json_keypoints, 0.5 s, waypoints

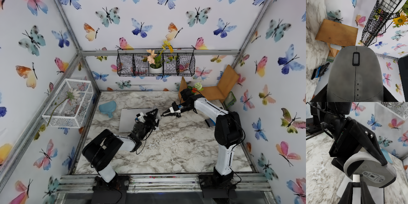R 346 -16 204, -21 93 -31, 86 32 40, 13. L 354 33 202, 81 -59 5, 11 23 97, 62. Camera -119 65 884, 64 -1 -77, -1 -100 0
{"right": {"points": [371.1, -127.4, 241.0, 332.3, -21.3, 197.4, 360.4, -10.7, 210.5]}, "left": {"points": [257.0, 104.1, 196.4, 358.3, 42.6, 241.2, 349.1, 23.9, 162.3]}}

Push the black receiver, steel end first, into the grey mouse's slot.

{"right": {"points": [373.7, -130.8, 241.6, 341.9, -22.6, 199.3, 359.1, -16.3, 207.4]}, "left": {"points": [256.8, 103.9, 197.2, 357.0, 40.9, 237.8, 349.2, 24.4, 168.9]}}
